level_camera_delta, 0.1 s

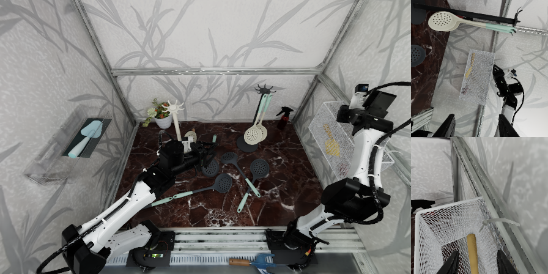R 604 489 547, 38 45 81, 92 -19 -33, 39. L 29 532 380, 81 17 55, 6 -98 21, 43. Camera 869, -1 77 64, 100 1 0

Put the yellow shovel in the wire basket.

R497495490500500501501 L500500500500500500501
